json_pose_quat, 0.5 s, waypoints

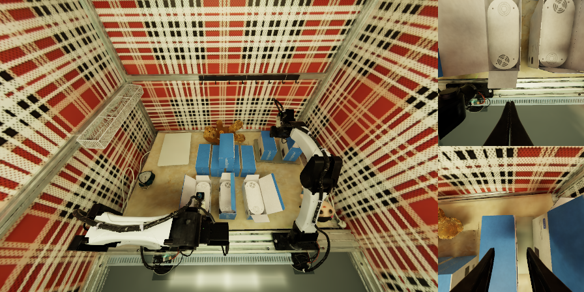R 559 -314 177, 61 -7 -79, -11 -99 1, 53. L 46 126 189, 28 0 -96, -2 -100 0, 0. Camera -50 53 799, 63 0 -77, -1 -100 -1
{"right": {"position": [0.559, -0.314, 0.177], "rotation": [0.022, 0.946, -0.049, 0.321], "gripper": 0.053}, "left": {"position": [0.046, 0.126, 0.189], "rotation": [0.001, 0.990, -0.008, 0.144], "gripper": 0.000}}

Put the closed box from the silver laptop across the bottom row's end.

{"right": {"position": [0.553, -0.296, 0.149], "rotation": [0.013, 0.954, -0.048, 0.297], "gripper": 0.093}, "left": {"rotation": [0.002, 0.990, -0.008, 0.143]}}
